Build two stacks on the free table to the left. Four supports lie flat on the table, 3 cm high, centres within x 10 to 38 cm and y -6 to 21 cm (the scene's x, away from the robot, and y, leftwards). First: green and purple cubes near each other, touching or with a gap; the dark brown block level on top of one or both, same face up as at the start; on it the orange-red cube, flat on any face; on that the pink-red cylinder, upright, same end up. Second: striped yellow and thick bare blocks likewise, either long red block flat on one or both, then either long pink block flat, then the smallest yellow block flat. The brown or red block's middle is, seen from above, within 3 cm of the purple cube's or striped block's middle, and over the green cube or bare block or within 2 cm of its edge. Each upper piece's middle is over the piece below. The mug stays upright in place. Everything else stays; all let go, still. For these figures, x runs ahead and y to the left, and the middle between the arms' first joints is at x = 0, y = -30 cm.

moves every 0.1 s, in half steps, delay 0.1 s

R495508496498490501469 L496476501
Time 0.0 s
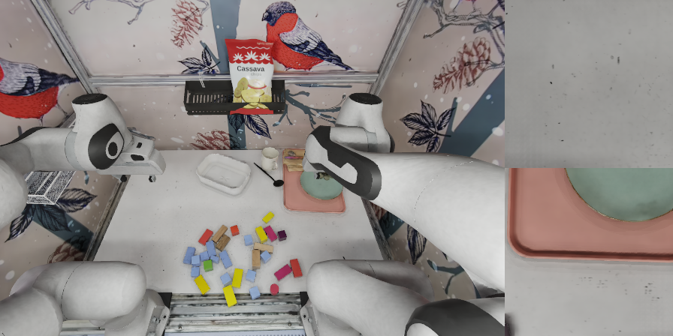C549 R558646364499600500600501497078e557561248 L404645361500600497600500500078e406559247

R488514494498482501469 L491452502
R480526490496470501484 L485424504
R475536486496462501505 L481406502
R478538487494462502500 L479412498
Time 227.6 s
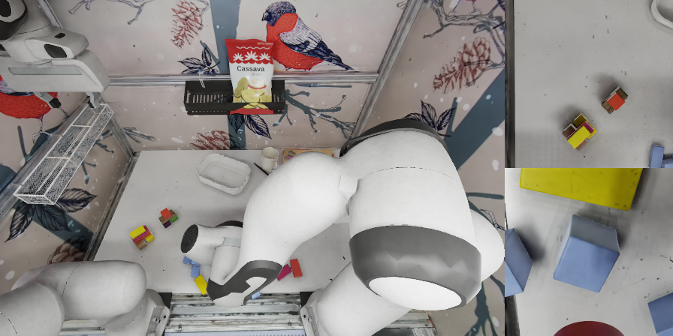C549 R492695311551586503493501600029e537557288 L392579364500600497600500500078e405557252

R439504546
R439504546
R436502548505500496500
R425498557508500497500
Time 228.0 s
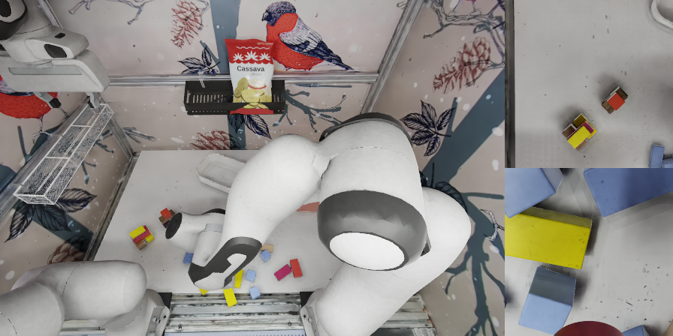C549 R482694316551586501494503600029e532560296 L392579364500600497600500500078e405557252

R442498546508500497500
R437500550508500497500
R436502551508500497500
R425498557508498497500
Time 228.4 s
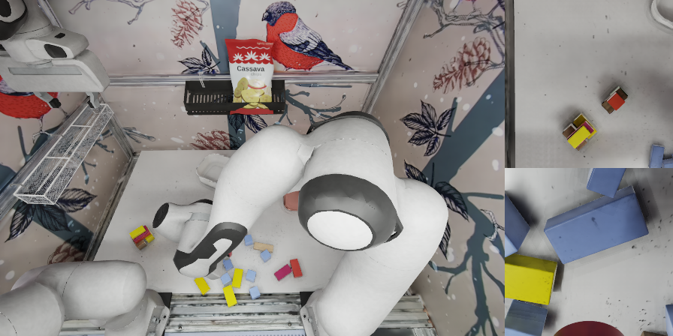C549 R472693323551586500494503600029e528563302 L392579364500600497600500500078e405557252

R441500547508498497500
R436502548508498497500
R432502549509498496500
R421498555509498496500
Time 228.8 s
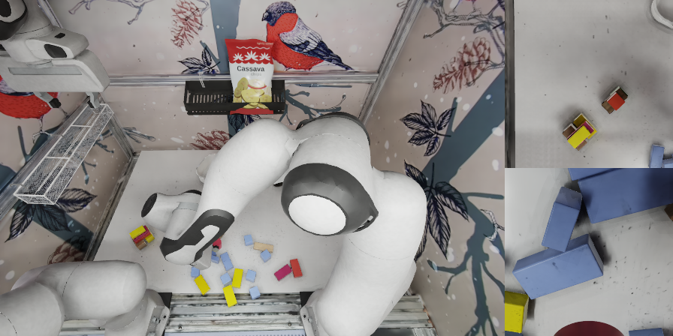C549 R463691329551586500495503600029e524566308 L392579364500600497600500500078e405557252

R435500544509498496500
R431500545509498496500
R428500547509496496500
R418498554509496496500
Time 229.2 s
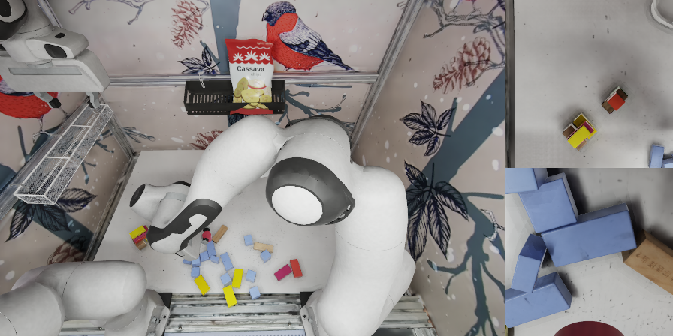C549 R454690335551586499496503600029e519571313 L392579364500600497600500500078e405557252

R435500544509496496500
R432500546508496494500
R427500550508494494500
R417496555509494496500
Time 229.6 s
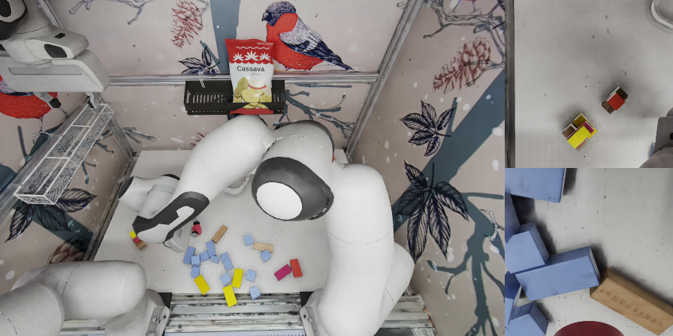C549 R445689340551586499497503600029e514576316 L392579364500600497600500500078e405557252

R432498546508492497500
R428498547508492497500
R425498549508492497500
R415494557509492496500
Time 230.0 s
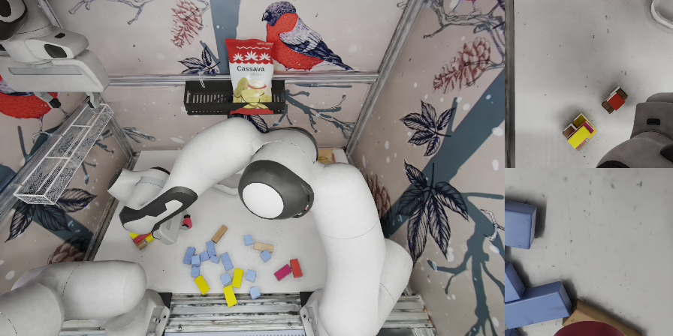C549 R434688347551586499497503600029e508584320 L392579364500600497600500500078e405557252

R431496545509494496500
R425496547509494496500
R422496549509492496500
R412492556509492496500
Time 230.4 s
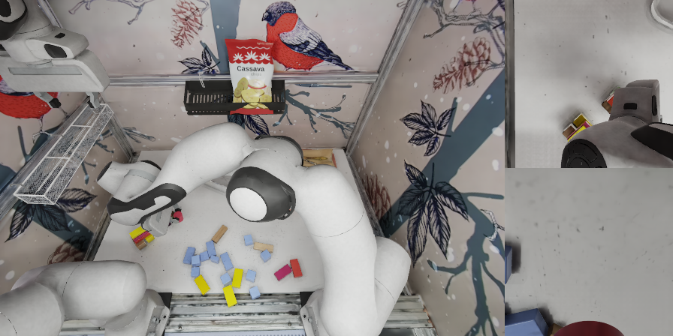C549 R426687352551586499497504600029e502591321 L392579364500600497600500500078e405557252

R428494544509492496500
R425506544509494496500
R427516543509494496500
R429518541509494496500
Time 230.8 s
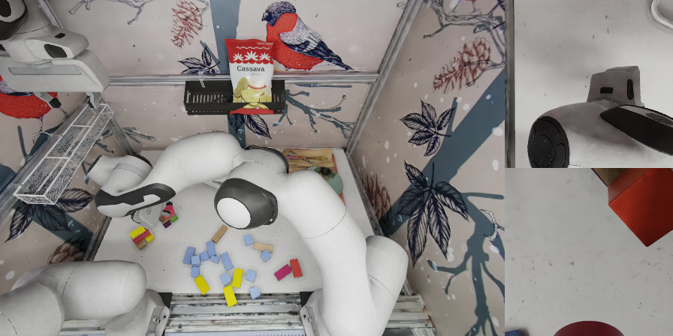C549 R417687358551586498497504600029e496602322 L392579364500600497600500500078e405557252

R438516534510494497500
R454522525510494497500
R466526515512492496500
R476524511512492496500
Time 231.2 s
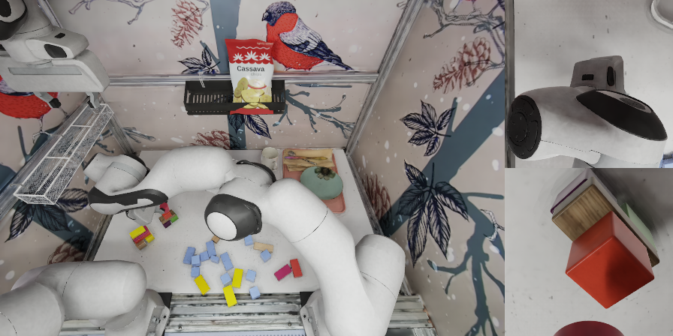C549 R411691362551586497497505600029e490613322 L392579364500600497600500500078e405557252

R482520509512492496500
R485508506512492496500
R486498505512492496500
R486492505513492498500
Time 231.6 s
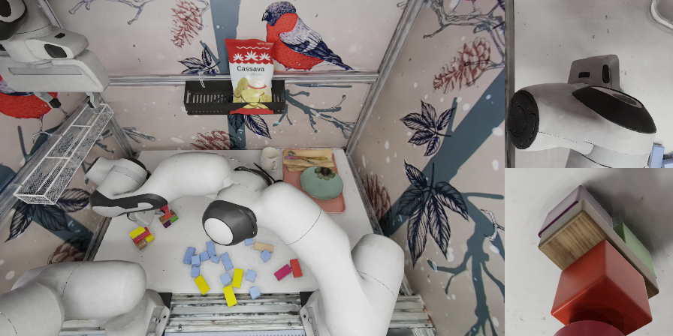C549 R410695363552586497497505600029e489617322 L392579364500600497600500500078e405557252

R488488504513492498500
R488488504513492498500
R490490503513492498500
R490490500510492497500
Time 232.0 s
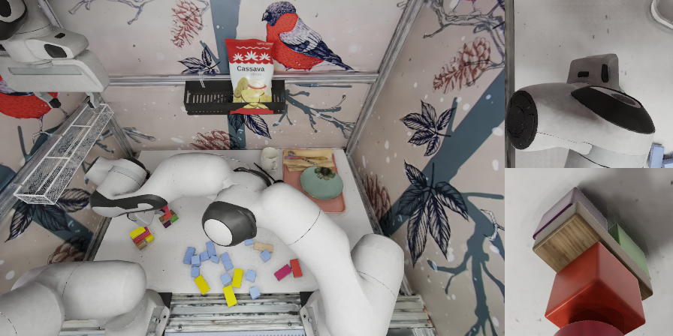C549 R409694363552586500496503600029e488618321 L392579364500600497600500500078e405557252

R492500499506494498500
R497508500
R502514503
R505518506
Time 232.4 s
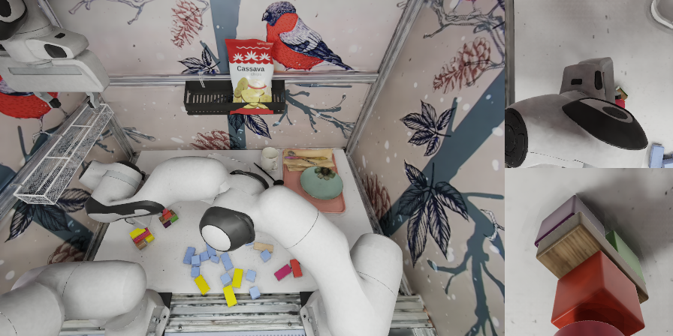C549 R408694362553585504493499600029e487618319 L392579364500600497600500500078e405557252

R503518508
R502518506
R499514506
R499512506
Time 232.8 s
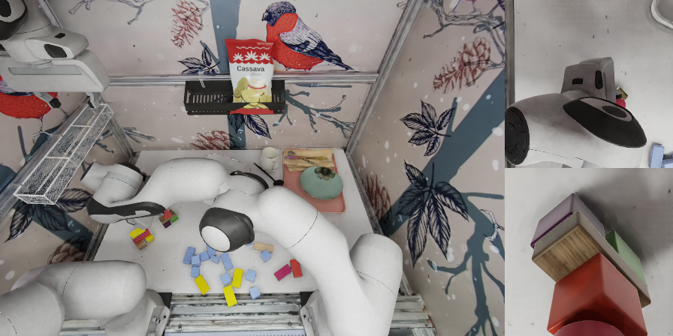C549 R409696362553584504493500600029e487619319 L392579364500600497600500500078e405557252

R499508506
R499508506
R499506506
R499506506
R498506504
R498506504
R498506504
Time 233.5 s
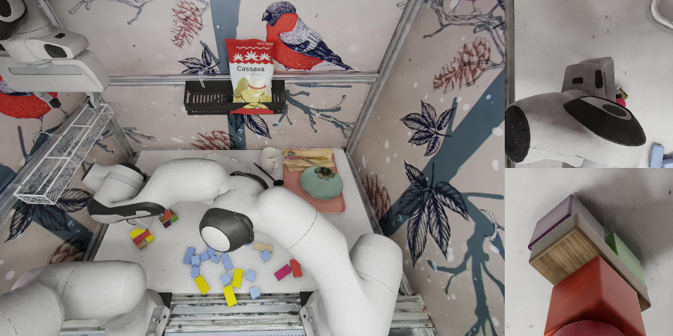C549 R409696363553585504493500600029e487619319 L392579364500600497600500500078e405557252

R500504503
hold
hold
hold
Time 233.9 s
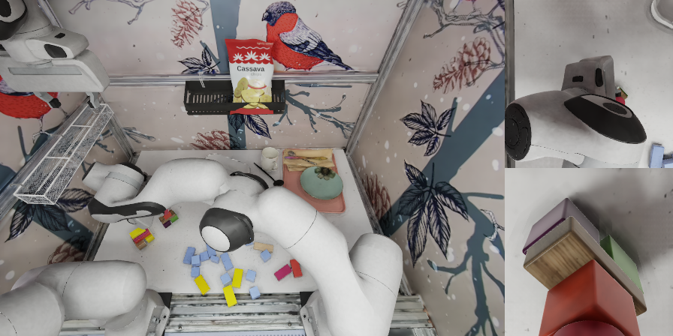C549 R408696363553585504493500600029e487620320 L392579364500600497600500500078e405557252

hold
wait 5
R500502497500500500531
R500502497500500500531
R502500499502500499523
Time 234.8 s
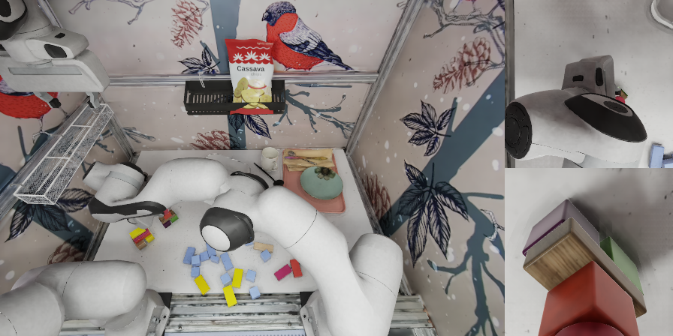C549 R408697363552585503493500600057e487620320 L392579364500600497600500500078e405557252

hold
R503494500
R501494502
R501494502
R501480502
R503466500
R502436499
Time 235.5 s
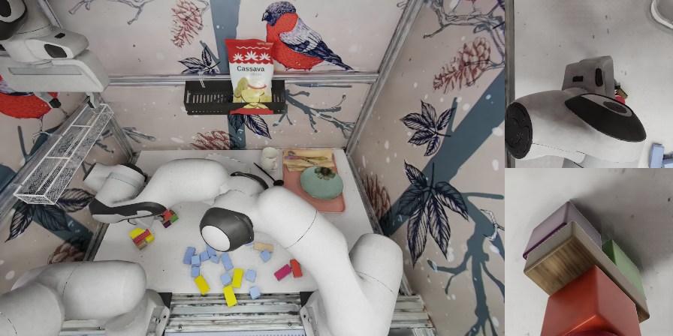C549 R408696363552585504493500600060e487619320 L392579364500600497600500500078e405557252

R503412498
R523404488498500504500
R532420479498500507500
R559422465497500512500
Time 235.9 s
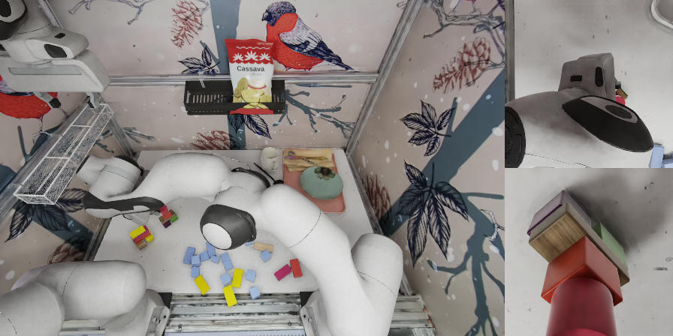C549 R408686364550586505493498600060e490611320 L392579364500600497600500500078e405557252

R582446453496502518500
R603466440494504522500
R617480432494506525500
R627490429494508525500
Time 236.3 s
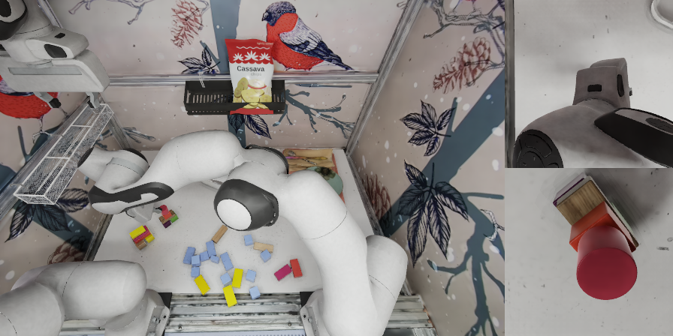C549 R415680359540592506490498599060e501592320 L392579364500600497600500500078e405557252

R627494429495510526500
R625492430495510526500
R619490432495510526500
R616488435496510528500
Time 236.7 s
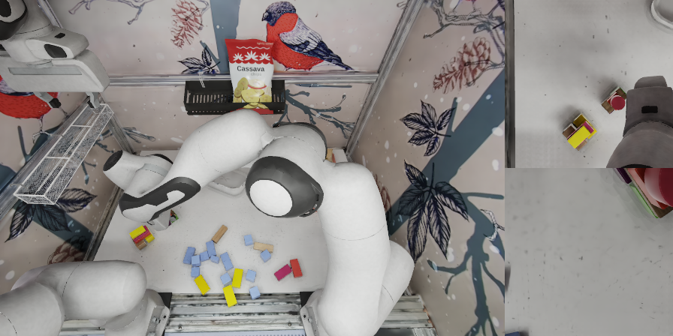C549 R430680351527596504490499600060e516575316 L392579364500600497600500500078e405557252

R611486438496508528500
R607486442496506528500
R599484448495504526500
R586484458495504524500
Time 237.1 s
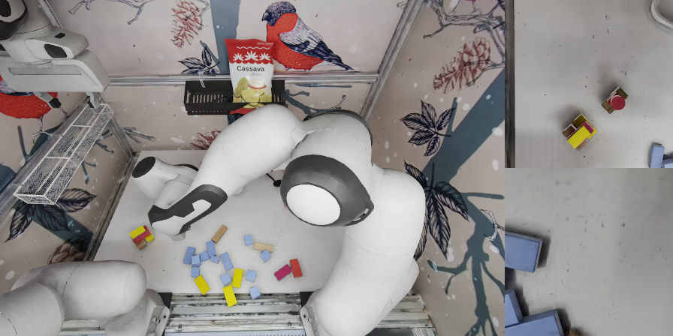C549 R443681343515599502492499600060e528564307 L392579364500600497600500500078e405557252

R570482467497504520500
R554484475498504517500
R542484479498504514500
R532486483497504512500
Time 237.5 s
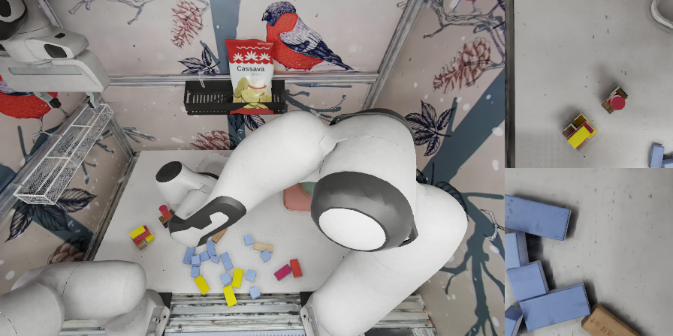C549 R452680339507600502492499600060e535559298 L392579364500600497600500500078e405557252

R526486488497504512500
R522486489496504511500
R520486490497504510500
R518486491497502510500
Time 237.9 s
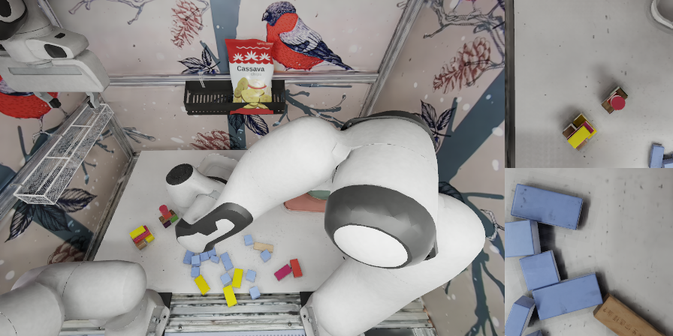C549 R456680337504600501492499600060e537557294 L392579364500600497600500500078e405557252

R517486492497502510500
R512486496497504510500
R509486498498504507500
R503486500498504507500
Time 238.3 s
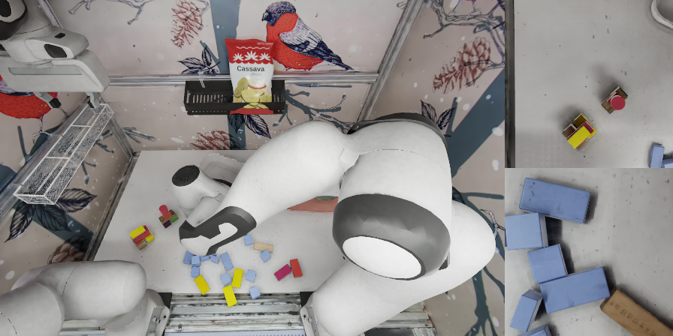C549 R458680335502600501492499600060e539557291 L392579364500600497600500500078e405557252

R500488500498504507500
R498488501498504507500
R498488501496504505500
R501488502
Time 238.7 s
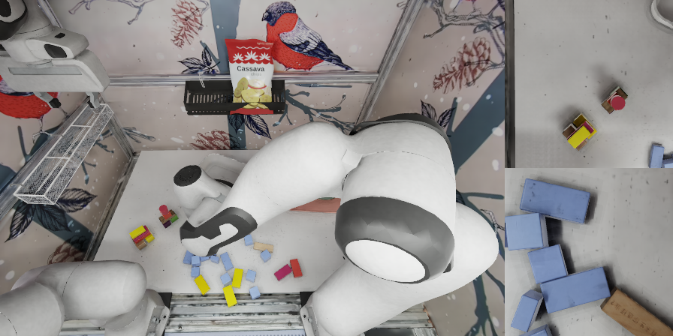C549 R458679335501600501493499600060e539557291 L392579364500600497600500500078e405557252

R501492502
R502496499
hold
hold
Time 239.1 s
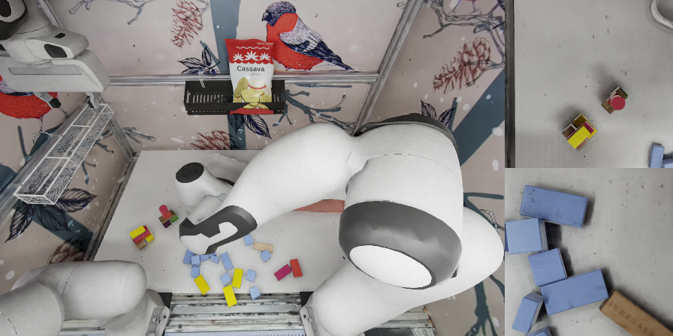C549 R458678336499600500494500600060e540556290 L392579364500600497600500500078e405557252

hold
hold
hold
hold
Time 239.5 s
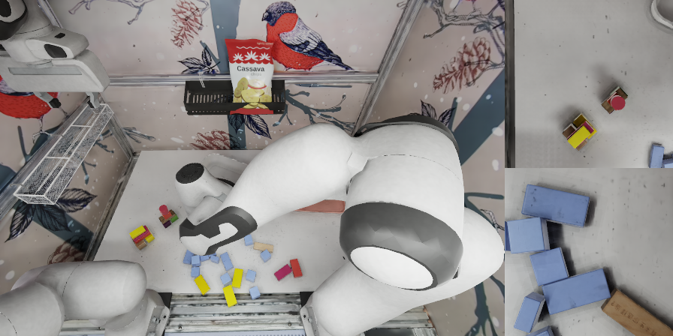C549 R458678335499600500494500600060e540556289 L392579364500600497600500500078e405557252

hold
hold
hold
hold
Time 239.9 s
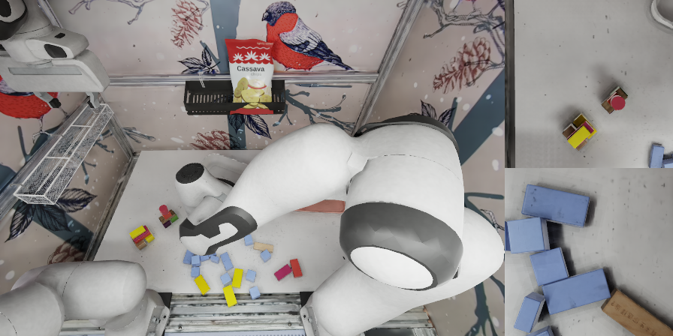C549 R458678335499600500494500600060e540556289 L392579364500600497600500500078e405557252

hold
hold
hold
hold
